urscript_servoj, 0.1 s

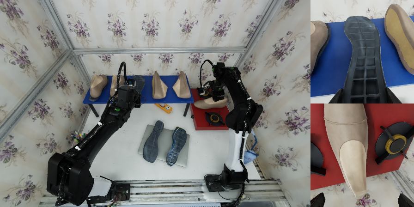R joints -5 132 137 -81 14 -91, 487 -372 184, 26 -24 -94, 96 -5 28, 94. L joints -23 84 69 -13 -11 -6, 428 158 268, 87 -15 -46, -17 -98 -1, 54. Camera -74 83 789, 64 -6 -76, -8 -100 1
servoj([-0.0881, 2.2954, 2.3991, -1.4063, 0.2390, -1.5842]) # right
rq_move(2) # right
servoj([-0.4052, 1.4705, 1.2068, -0.2331, -0.1871, -0.0974]) # left
rq_move(111) # left

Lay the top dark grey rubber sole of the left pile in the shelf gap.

rq_move(1) # right
servoj([-0.3615, 1.5982, 1.2688, -0.1120, -0.1562, -0.0677]) # left
rq_move(222) # left
